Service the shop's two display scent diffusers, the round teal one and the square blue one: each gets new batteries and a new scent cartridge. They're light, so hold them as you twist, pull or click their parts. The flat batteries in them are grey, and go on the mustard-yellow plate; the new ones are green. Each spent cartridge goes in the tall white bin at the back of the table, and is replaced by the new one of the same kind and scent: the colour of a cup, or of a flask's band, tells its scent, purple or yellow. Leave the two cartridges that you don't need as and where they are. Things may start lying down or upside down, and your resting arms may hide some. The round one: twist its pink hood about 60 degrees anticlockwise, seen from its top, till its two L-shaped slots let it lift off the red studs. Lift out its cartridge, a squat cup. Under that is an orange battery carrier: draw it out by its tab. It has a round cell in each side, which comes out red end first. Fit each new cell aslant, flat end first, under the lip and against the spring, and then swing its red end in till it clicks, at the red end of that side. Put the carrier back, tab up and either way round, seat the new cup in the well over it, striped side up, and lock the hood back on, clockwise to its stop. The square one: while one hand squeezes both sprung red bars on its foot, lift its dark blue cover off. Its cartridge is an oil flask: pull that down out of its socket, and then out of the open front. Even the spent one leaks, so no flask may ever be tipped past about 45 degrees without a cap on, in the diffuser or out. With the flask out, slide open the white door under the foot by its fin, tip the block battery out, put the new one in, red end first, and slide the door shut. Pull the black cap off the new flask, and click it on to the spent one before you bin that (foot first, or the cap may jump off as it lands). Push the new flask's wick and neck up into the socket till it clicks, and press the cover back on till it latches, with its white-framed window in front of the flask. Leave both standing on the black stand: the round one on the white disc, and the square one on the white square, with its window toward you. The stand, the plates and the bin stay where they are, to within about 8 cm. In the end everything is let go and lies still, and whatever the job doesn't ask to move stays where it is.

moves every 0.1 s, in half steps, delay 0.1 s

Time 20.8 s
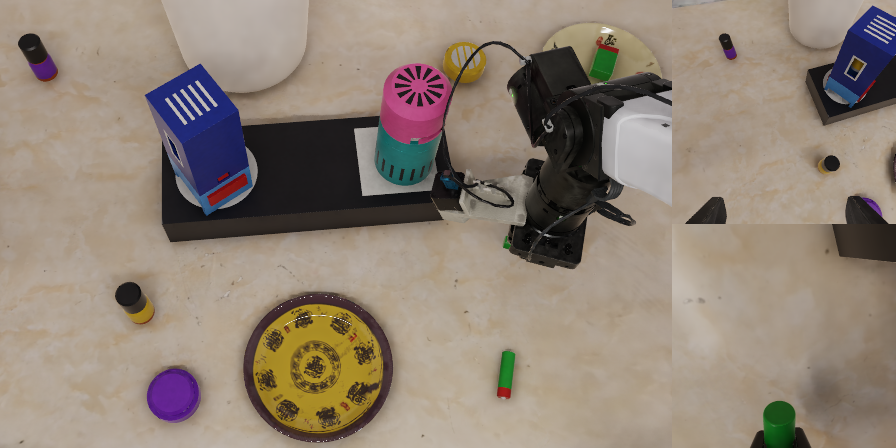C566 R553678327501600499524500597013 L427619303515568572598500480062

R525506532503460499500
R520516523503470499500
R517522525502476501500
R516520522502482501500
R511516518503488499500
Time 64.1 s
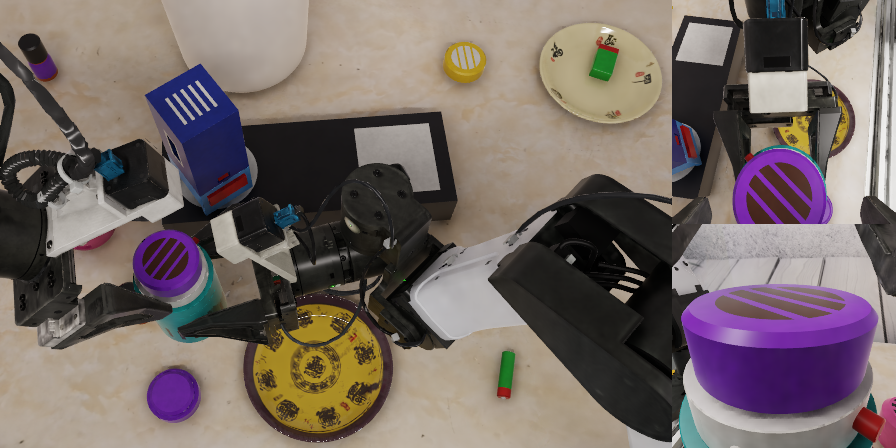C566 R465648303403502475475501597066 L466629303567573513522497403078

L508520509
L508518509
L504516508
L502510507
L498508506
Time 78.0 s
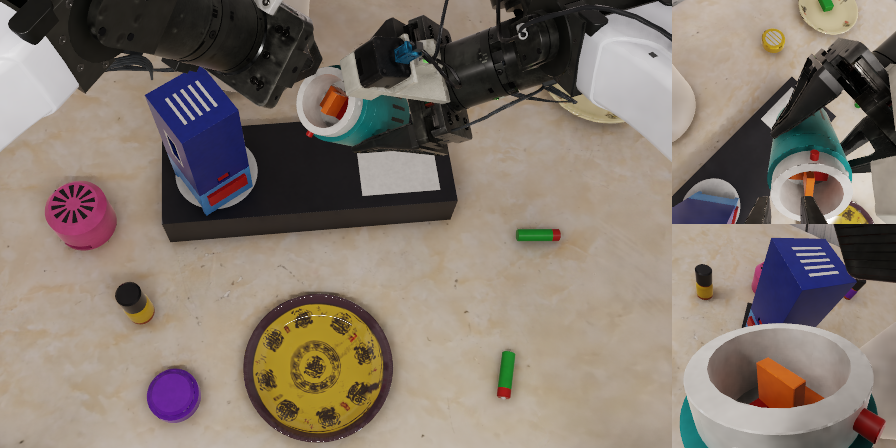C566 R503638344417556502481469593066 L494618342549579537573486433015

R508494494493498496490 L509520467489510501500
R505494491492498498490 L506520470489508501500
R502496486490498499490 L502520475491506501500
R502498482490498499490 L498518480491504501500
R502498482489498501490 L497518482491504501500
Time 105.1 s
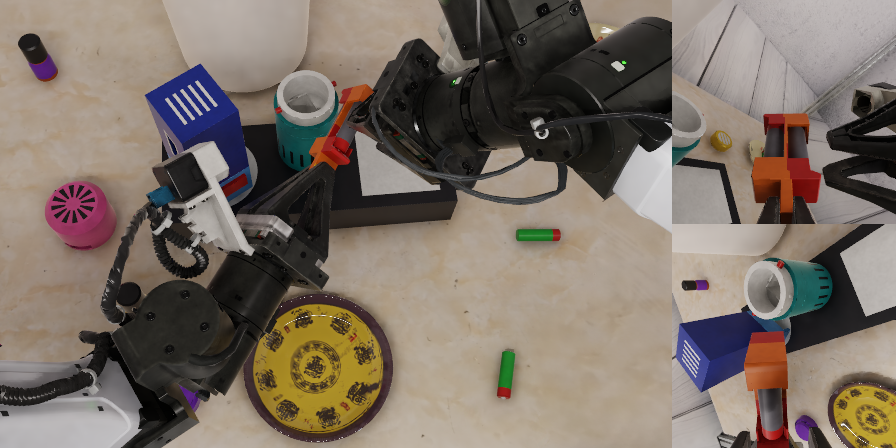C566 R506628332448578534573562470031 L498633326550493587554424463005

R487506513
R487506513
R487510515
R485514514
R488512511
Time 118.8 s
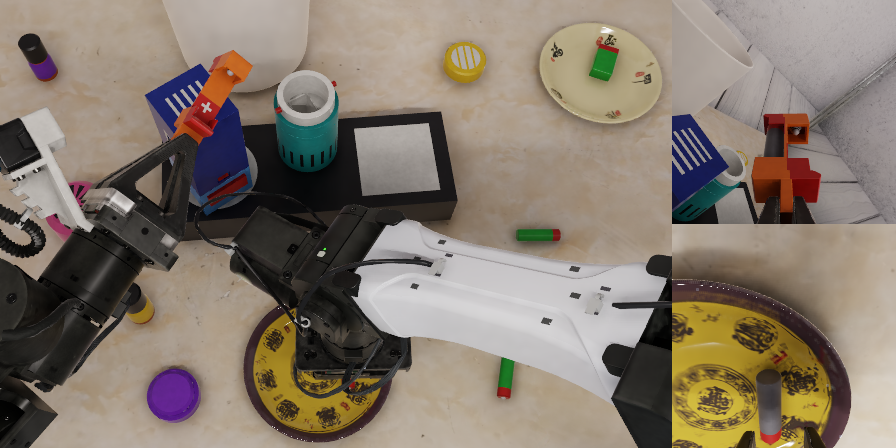C566 R506679295505600496600495501026 L471621325550494587553424464005

R483468507504500512500
R481468506504500512500
R483470507504500512500
R485478506503500509500
R491490501
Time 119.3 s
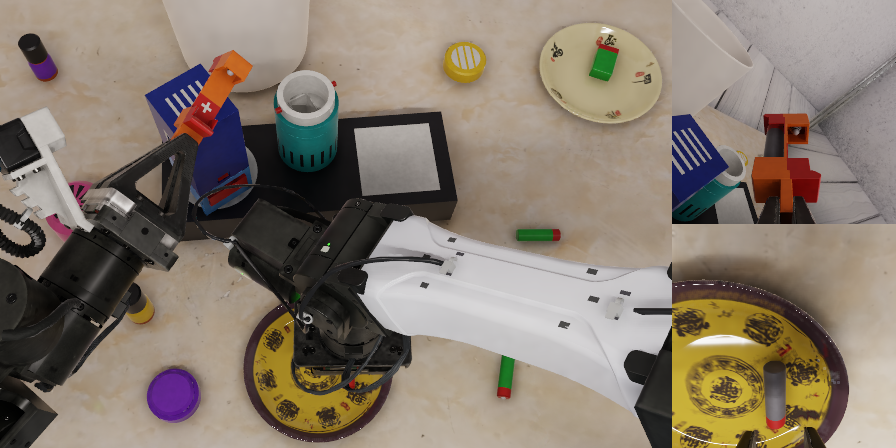C566 R505675296502600498600498501026 L471621325550494587553424464005

R497500497
R499504497
R499504497
hold
hold
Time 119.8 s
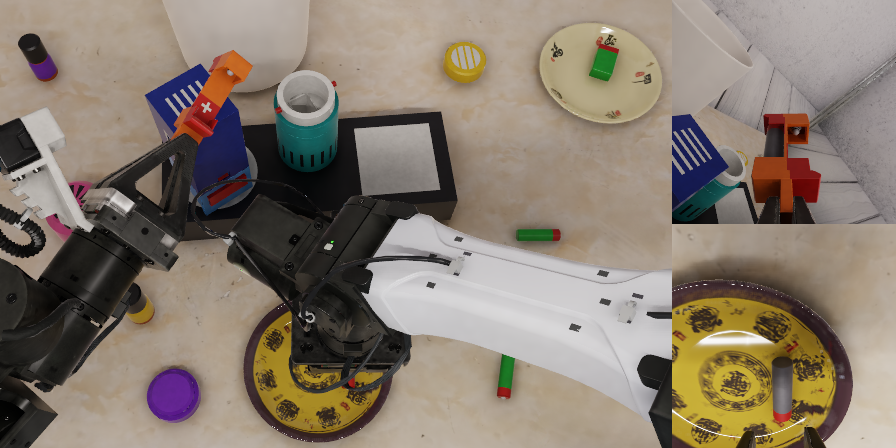C566 R504674296500600498600500501026 L471621325550494587553424464005

hold
R530504497500506500500
R560504497500510500500
R580504493500512500500
R587502497500516500506
R585502498502514501506
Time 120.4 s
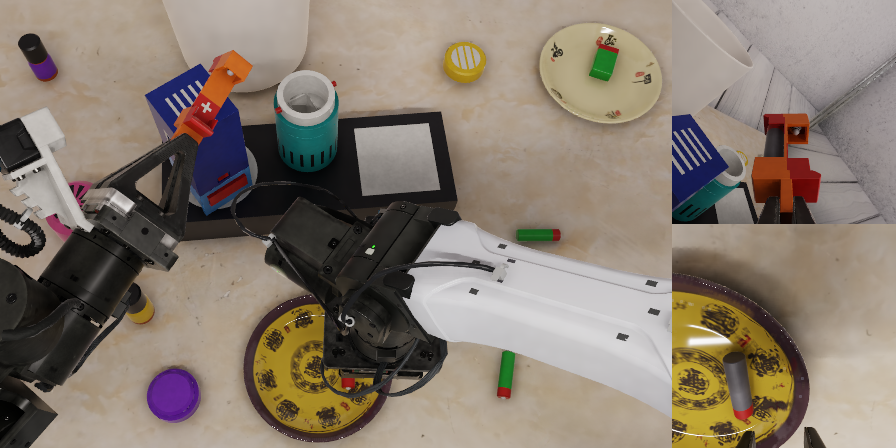C566 R513674295501600497600499496027 L471621325550494587553424464005

R581506497502512501500
R583508496500512500500
R583508496502510501500
R579508497501510498500
R556506495
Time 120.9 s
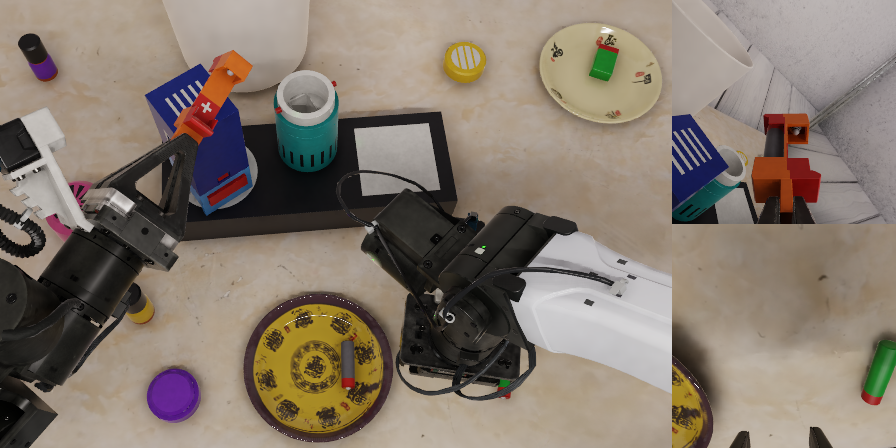C566 R528674294500600498599500485031 L471621325550494587553424464005

R546506496501502498500
R544508493499502497500
R549510493
R542508493499502497500
R537508491
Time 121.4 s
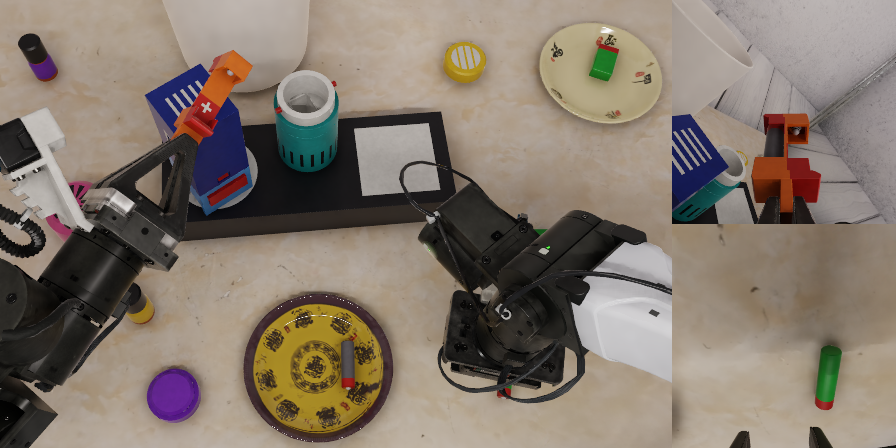C566 R538674294499600499598501479031 L471621325550494587553424464005

R532508492497500497500
R530508491
R528508490497500495500
R530510487
R527508488497500497500
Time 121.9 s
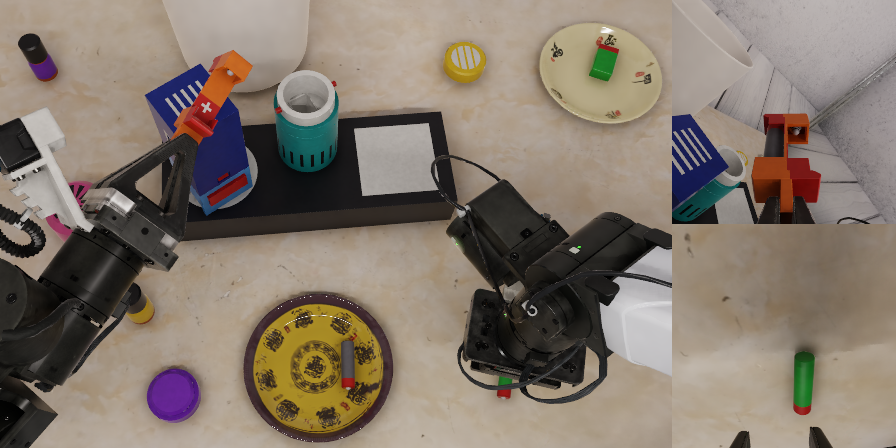C566 R542674294498600500597502477032 L471621325550494587553424464005

R525508489
R518508491
R512510489496498494500
R512510489496498494500
R512510489496498494500
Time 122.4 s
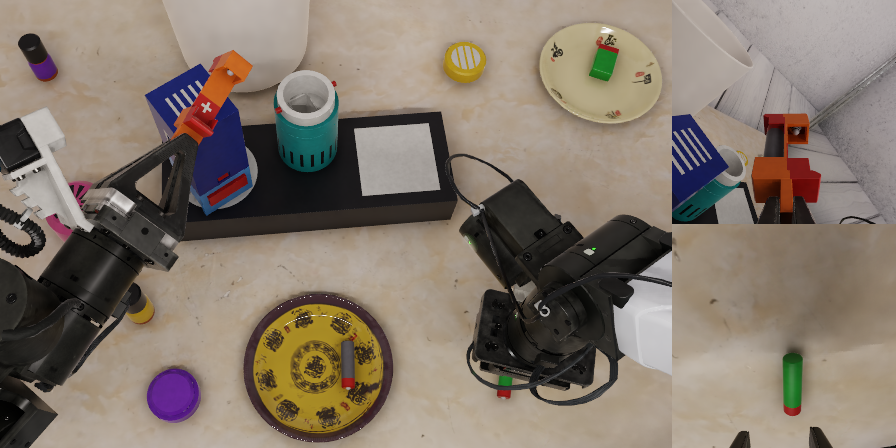C566 R544674294498600500597502476032 L471621325550494587553424464005

R512510489496498494500
R511508491495498496500
R508506494
R505504497
R503504499
R503504499
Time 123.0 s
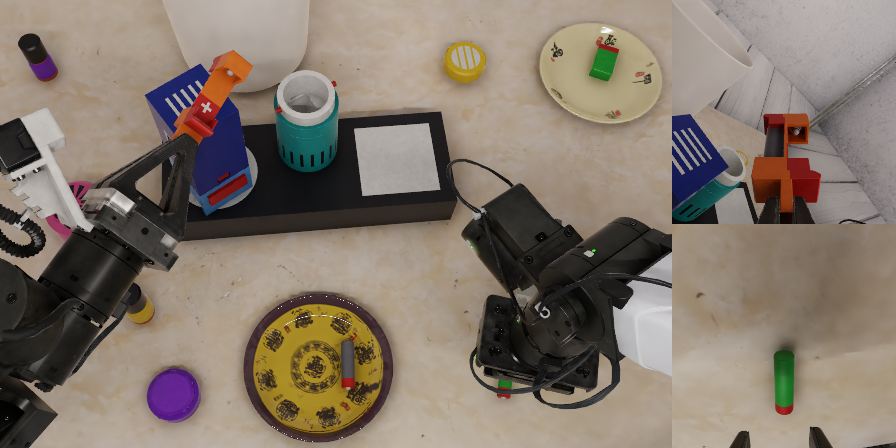C566 R545675293499600498597500477032 L471621325550494587553424464005

hold
hold
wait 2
R501514498
R501530496
R501538498
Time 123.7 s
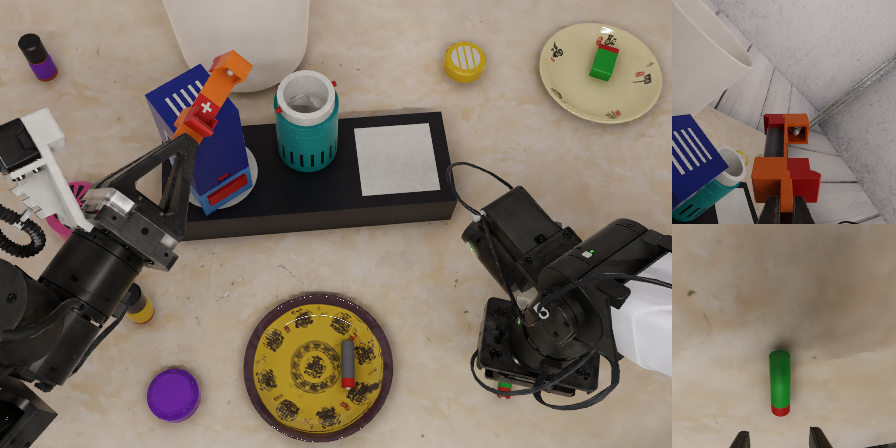C566 R545675293500600497597499477032 L471621325550494587553424464005

R496536505
R491528514508500502500
R488516517509500505500
R489514515509500505500
R489512513507500504500
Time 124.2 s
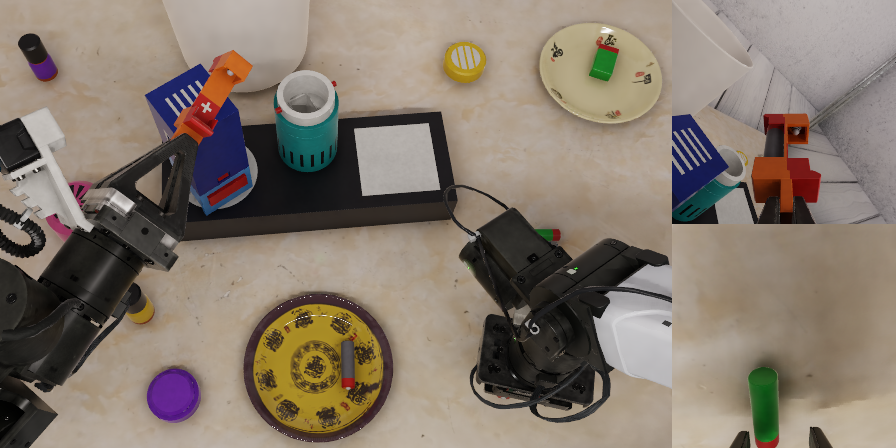C566 R547683291501600495597498477032 L471621325550494587553424464005

R492516512506500502500
R492518510
R492518510506500502500
R491512510505500504500
R491506510505500504500
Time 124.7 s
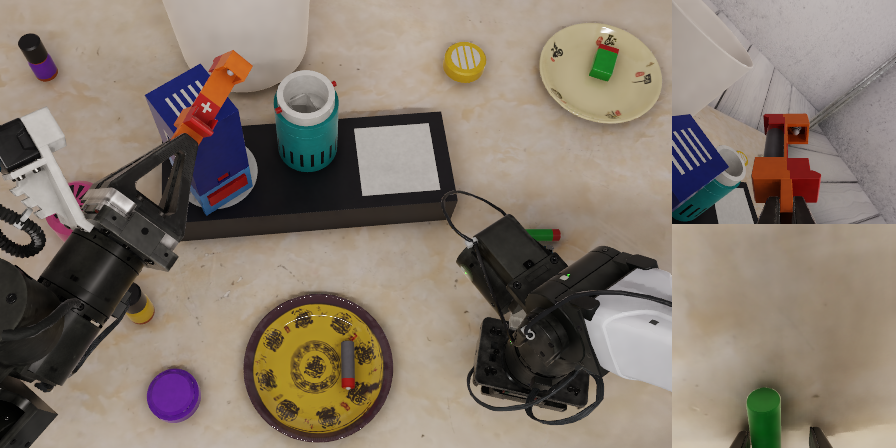C566 R547686291502600496597498477032 L471621325550494587553424464005

R490502511505500504500
R490500511505500504500
R491502510505500504500
R491502510505500504500
R491500510505500504500
R493500508
R493500508
R493502508
R493500508
R493500508
R494502506
R494500506
R494500506
R494500506
R494500506
R494500506503502503469
R494500506503502503469
R497502503502502501488
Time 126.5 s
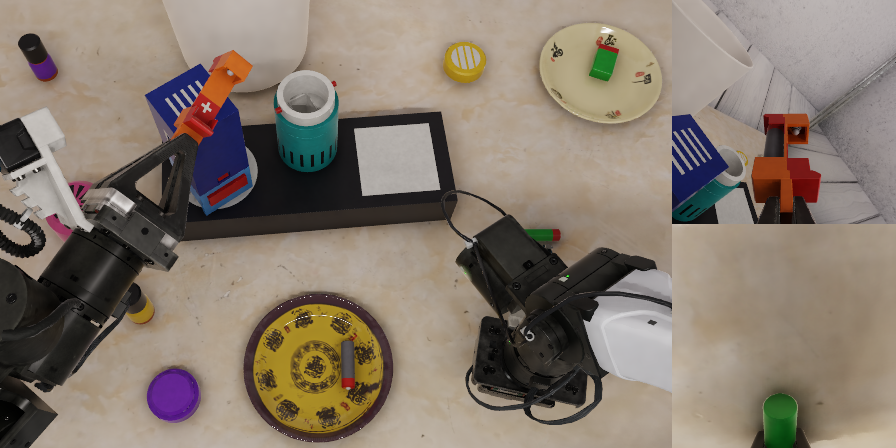C566 R546686292501600497597498477013 L471621325550494587553424464005

R497502501501500503489
R497502501501502503489
hold
R496500501
R497502501
hold
hold
R496500501
R496502501
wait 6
R497482501 L516522489495500496496
R497462501 L533546477487500494496
R497448501 L540558473484500492496
R481434506494502506490 L540564473480496489496
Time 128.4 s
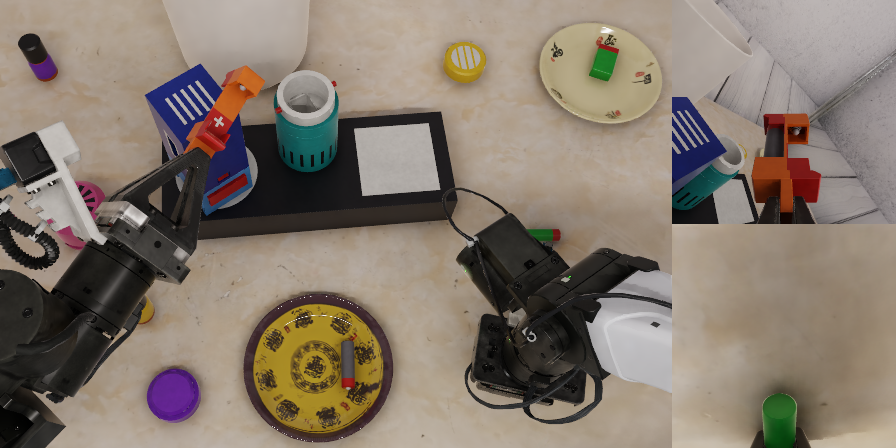C566 R546685292500600499597500477013 L474625323552496586553423465005

R467430510486502512490 L535558478480492485496
R463438509481504513490 L530552478482490484496
R458446505474504517490 L530552478480490483496
R455450502468506519490 L531552476481488481496
R453452501468506521490 L531548476481490481496
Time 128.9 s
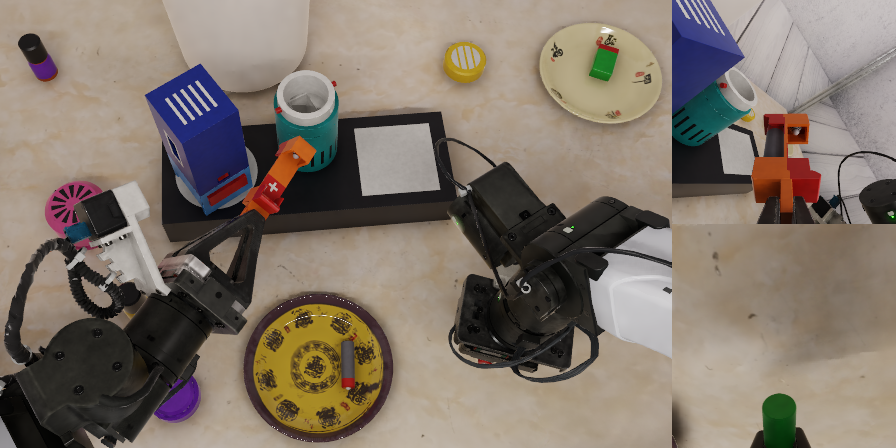C566 R539676298491600497597508476013 L483638317552506585551418474005

R446448503469506524490 L531552476481490481496
R444446503467506525490 L533552477479488480496
R446446503467506523490 L533552477481490481496
R444444505468508525490 L539550477479490480496
R444442503467508525490 L542546480480488479496
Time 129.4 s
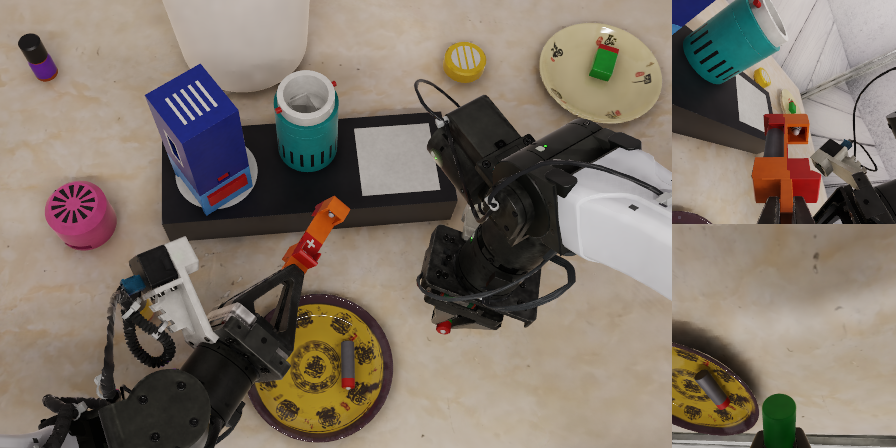C566 R526668304475596483594519471013 L492653309552516584547413487005

R447444501467508525490 L544540481482490479496
R444442505466508527490 L527526490487490483496
R444442503467508525490 L509512499492490487496
R447442501467506525490 L500500506497490491496
R466452495473504518490 L501500504498494493496
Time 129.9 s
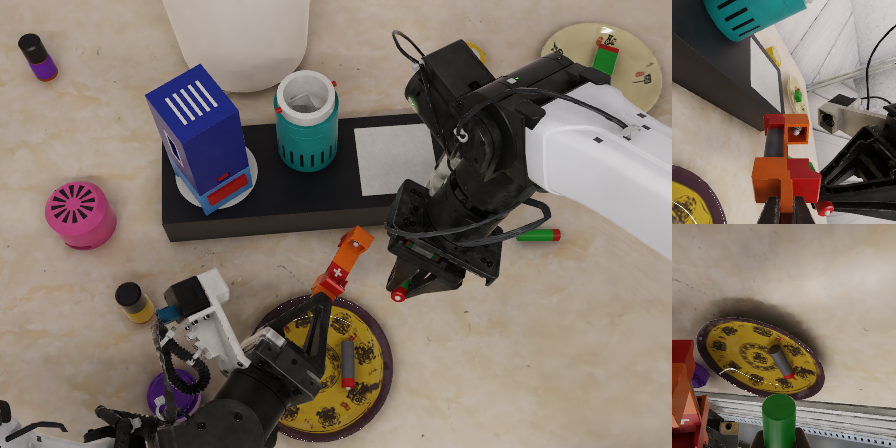C566 R514661309460588473589529464013 L497659305551519584541409496005

R473458491474504515490 L503502503499496496496
R478460489475504513490 L503504503
R477460494477504511490 L504504501
R478462495479504512490
R484466492482504511490
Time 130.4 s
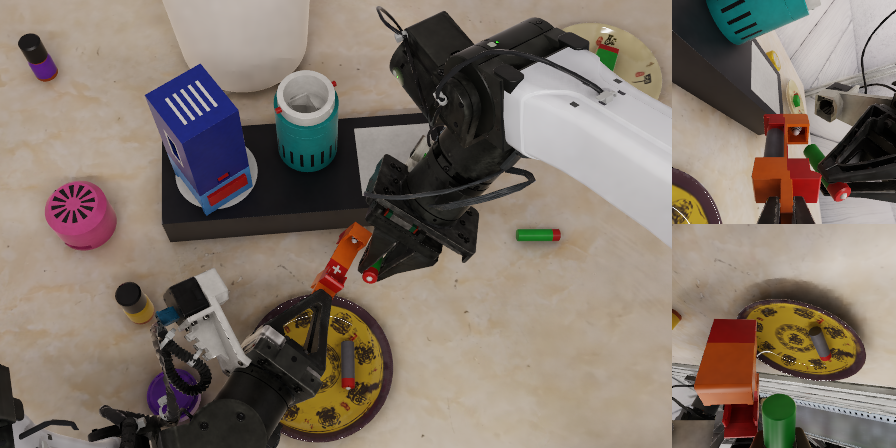C566 R508657311453581466585533460013 L497659306549518585539408497005

R484468491482504509490
R484468492482504509490
R482466496484504510490 L503502499
R482468496484502510490 L505500497
R490472492487502508490
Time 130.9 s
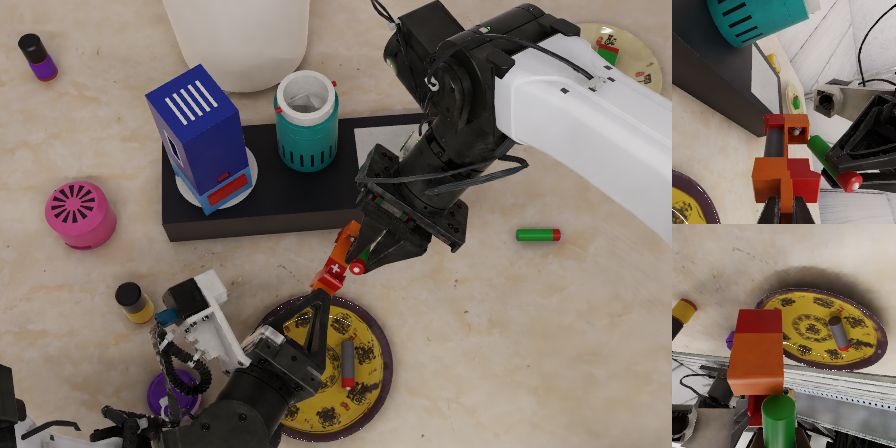C566 R505654313448577463583535457013 L497659306548518586538408497005

R495476490488502504490
R500478487489502503490
R500480487489502503490
R500480487489500503490
R500480487489500503490
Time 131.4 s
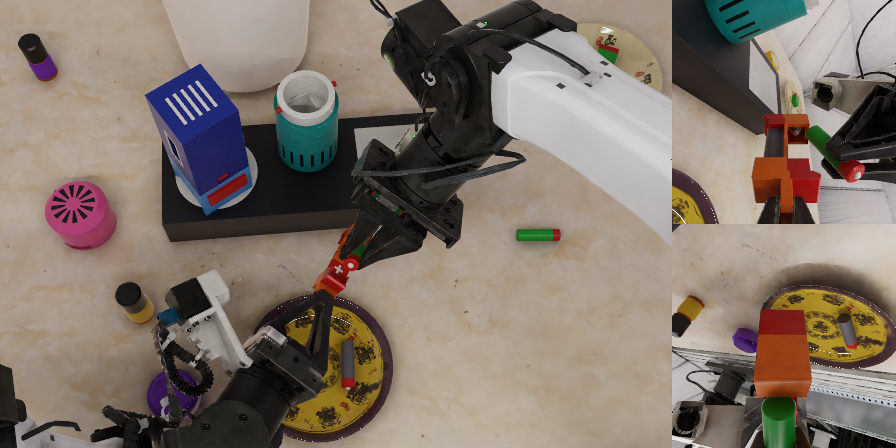C566 R504653313447576463582536456013 L498659306549518585538408497005

R501482490491500501490
R502490492494500500490
R504496495
hold
hold
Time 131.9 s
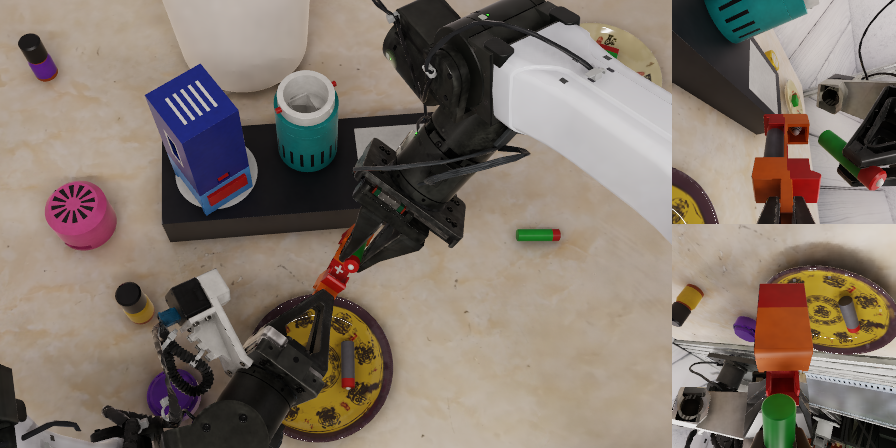C566 R504651311446574460582535454013 L498659306549518585538408497005

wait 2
R497508501
R494512500499498502490
R494518500
R492520499
R492520499
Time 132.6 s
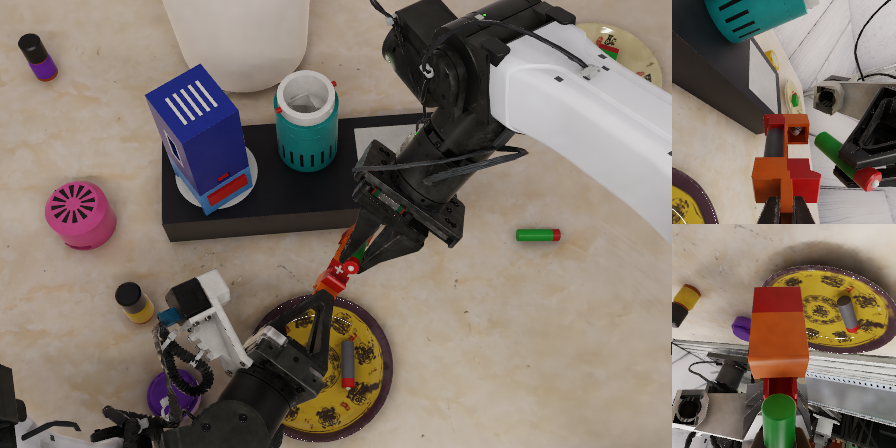C566 R504652311446573458582534453013 L498659306549518585538408497005

R492522498
R493524496
R496522494
R496518494
R496514494
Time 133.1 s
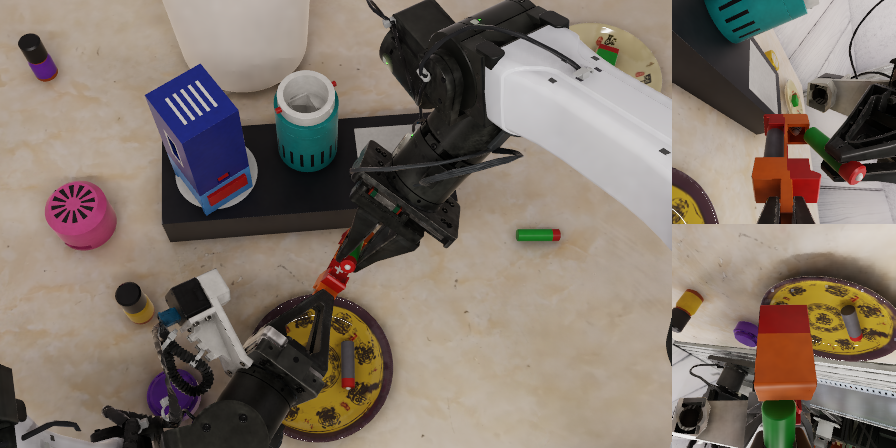C566 R503653312445573459581535454013 L498659306549518585538408497005

R496514492
R498514493
R498514493
R500510494
R497506497
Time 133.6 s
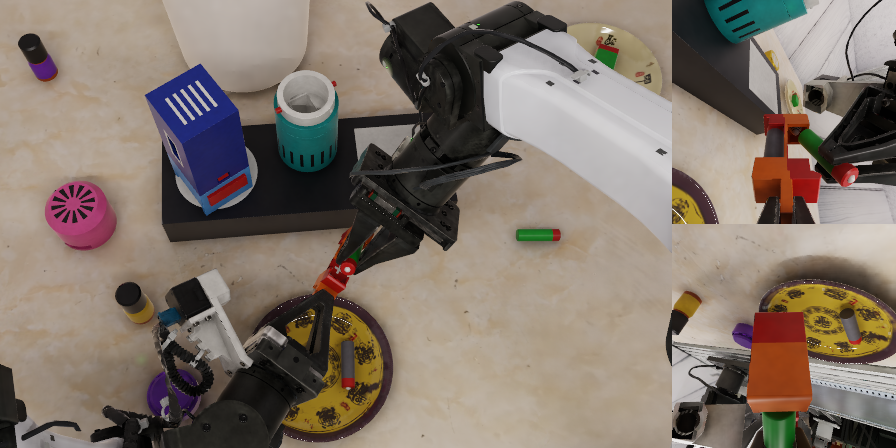C566 R503655312445573459581535454013 L498659306549518585538408497005

R497502497
hold
hold
hold
hold
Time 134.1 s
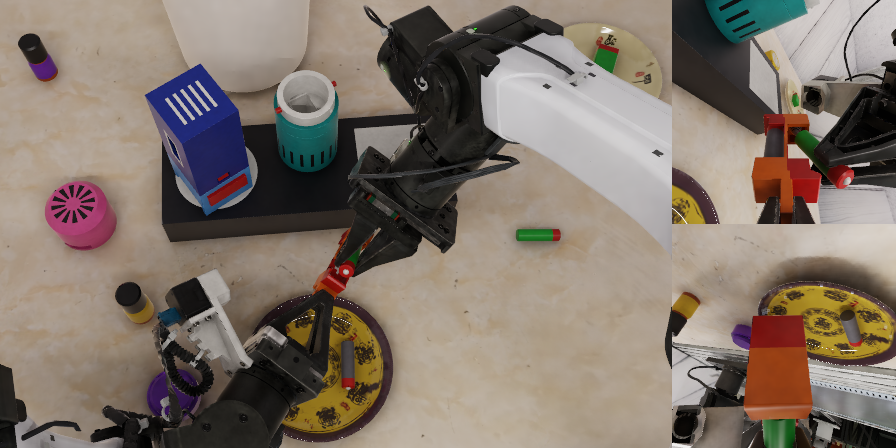C566 R503655312445573459581535454013 L498659306549518585538408497005

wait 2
R499500496500496500490
R498500493503494499490
R498500493503494499490
R501500496
hold
R504500499
R504498499
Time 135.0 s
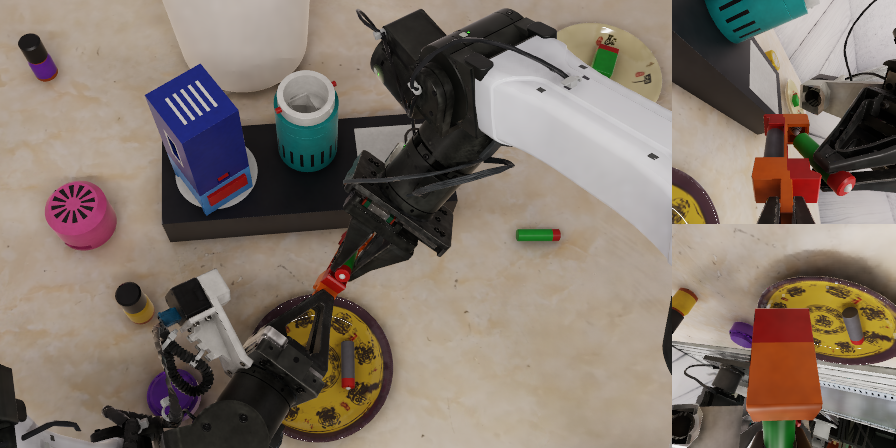C566 R502655311446573458582535455013 L498659306549518585538408497005

R504500499
R504498501
hold
hold
R501498504
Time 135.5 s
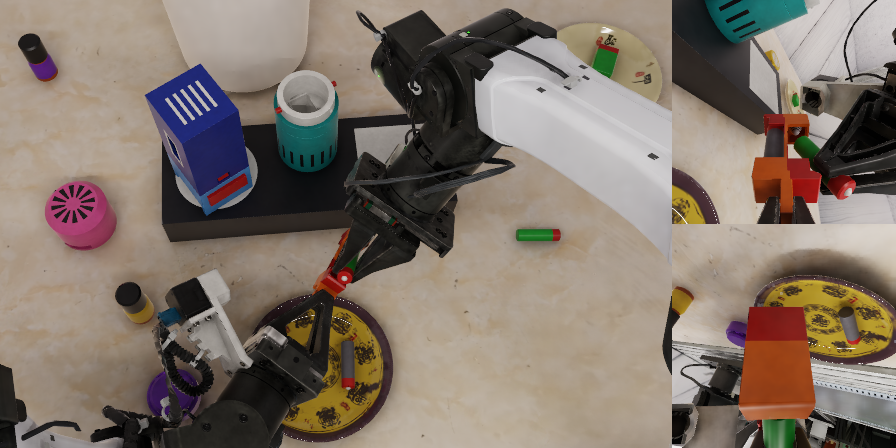C566 R502655310447573458583535456013 L498659306549518585538408497005

R499498504
R499498504
R499498504
R498496506
R496496507501504503490
R496502507
R494510506
R497512509
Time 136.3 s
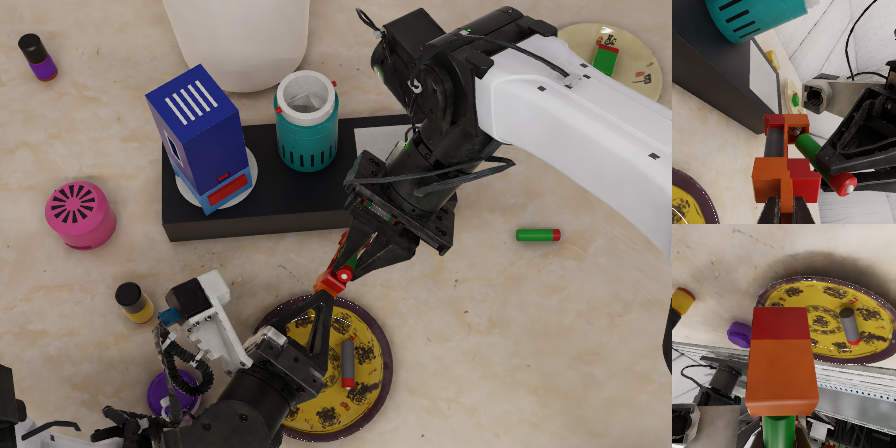C566 R502655311447574458583535456013 L498659306549518585538408497005

R499512515501504498490
R503512518
R503510518
R505508518510506495490
R506510519518510491490
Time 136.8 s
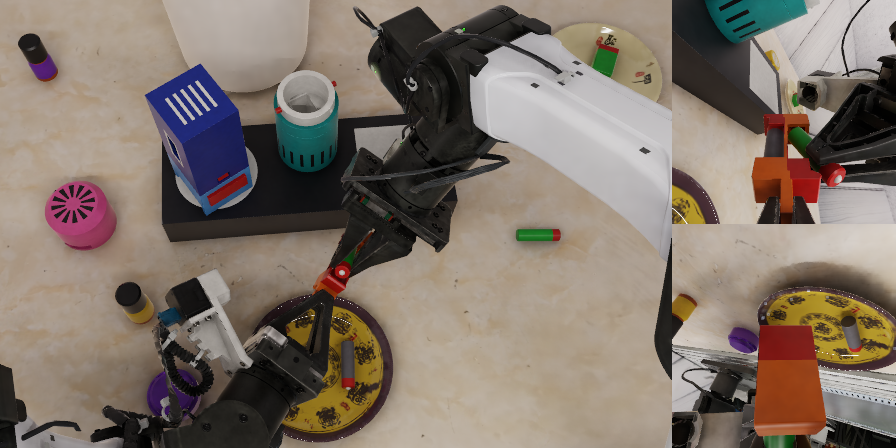C566 R502657312447574459583535456013 L498659306549518585539408497005

R505510516517510493490
R504504514515508494490
R502500513511506497490
R503500511509504499490
R501498509509502499490
